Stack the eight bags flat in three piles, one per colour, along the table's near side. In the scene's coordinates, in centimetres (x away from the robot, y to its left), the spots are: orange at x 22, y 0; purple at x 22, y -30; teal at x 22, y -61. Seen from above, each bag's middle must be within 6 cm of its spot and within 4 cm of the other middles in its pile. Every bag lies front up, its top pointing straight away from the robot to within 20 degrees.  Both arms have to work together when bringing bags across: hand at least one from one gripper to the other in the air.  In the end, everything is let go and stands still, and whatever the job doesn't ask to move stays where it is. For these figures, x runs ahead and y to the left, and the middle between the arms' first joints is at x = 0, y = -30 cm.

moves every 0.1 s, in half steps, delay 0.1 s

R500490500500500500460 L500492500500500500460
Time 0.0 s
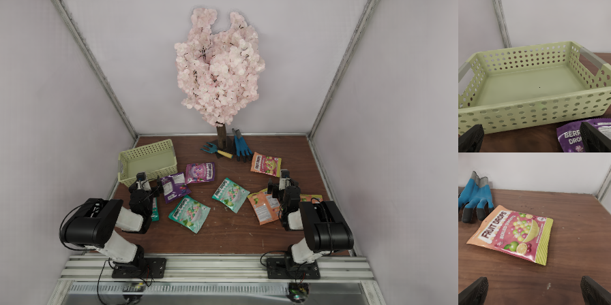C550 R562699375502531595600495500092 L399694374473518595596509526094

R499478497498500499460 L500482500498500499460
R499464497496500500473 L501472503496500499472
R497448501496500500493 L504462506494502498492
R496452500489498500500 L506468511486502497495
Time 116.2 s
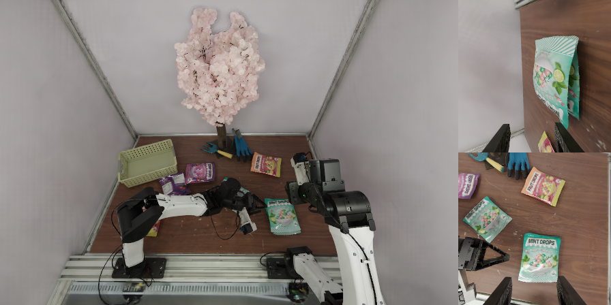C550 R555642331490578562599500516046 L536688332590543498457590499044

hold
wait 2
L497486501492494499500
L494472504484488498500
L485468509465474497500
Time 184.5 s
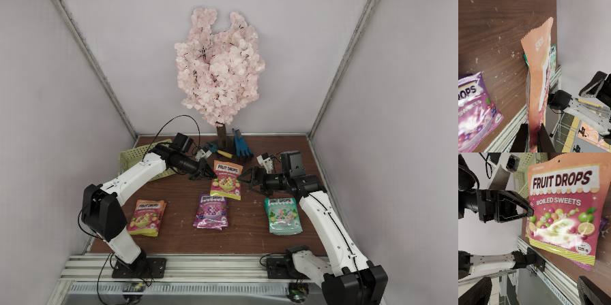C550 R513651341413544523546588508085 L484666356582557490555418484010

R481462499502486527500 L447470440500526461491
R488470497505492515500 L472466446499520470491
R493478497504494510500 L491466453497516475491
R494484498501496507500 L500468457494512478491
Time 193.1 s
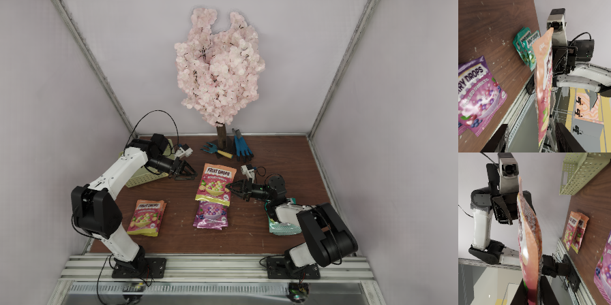C550 R495666344401497513499599513012 L465659353588545485541412475046

R386534499491490485490 L400462427537480569500
R365554497485492479490 L402456428546472574500
R353568495481496473490 L399460436545462576500
R348576493476500469490 L398470442544456572500
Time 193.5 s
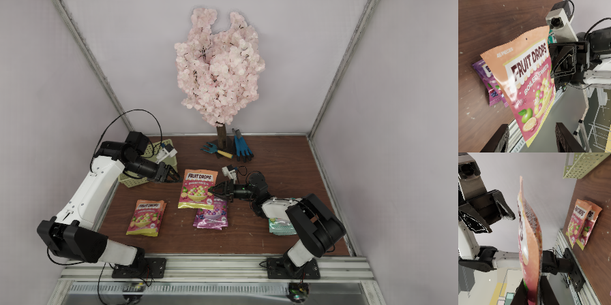C550 R476667340400501501501599513012 L451651342571570505566436462046

R348578493473502465490 L397472446549452567500
R347574499474508464490 L395478456550452557500
R346570503476510464490 L395482466552452549500
R345566500481512467490 L406488486543456537500
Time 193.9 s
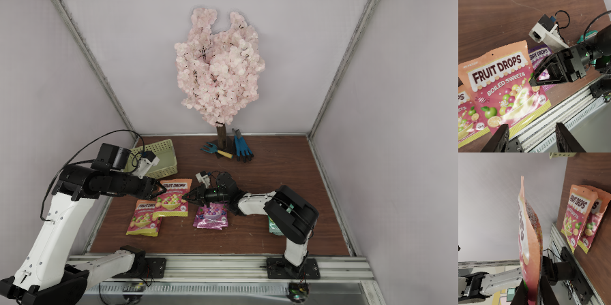C550 R449674336401514495514599504012 L439645330545582536587469461046

R344564497485512468490 L422486501538462528500
R361574492489514470490 L446488515527472518500
R379580490492514473490 L468490521517480511500
R422590495494512478490 L481492520511486504500
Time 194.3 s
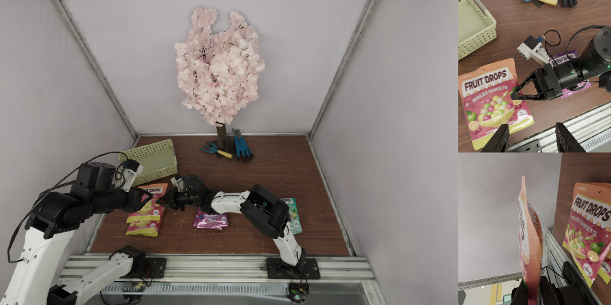C550 R423679333403524495524597502012 L429644326529579554594487469046

R452594500494512483490 L489490517510490502500
R482572508494510487490 L491492516508490501500
R490542509497508492490 L492490514508492501500
R492514510497506497490 L494492510506494500500
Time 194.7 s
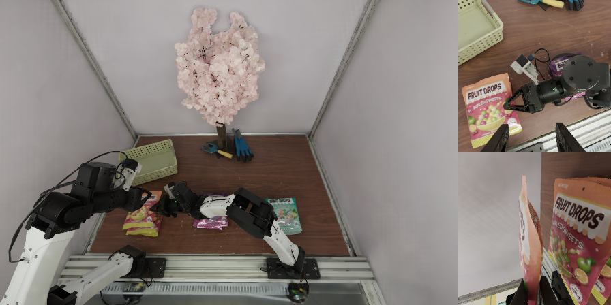C550 R416691332405532498532595500012 L428644327526578556595489471046

R493502506 L495494507504496500500
R493504506 L499496504
R494508504
R495508502
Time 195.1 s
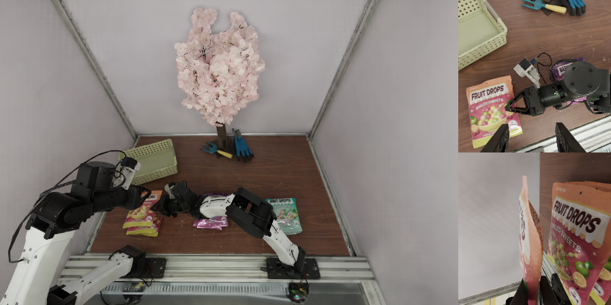C550 R415691333405532499532595500012 L427643329525577559596490473046

R497512501
R499514497
R499512497
R499506497
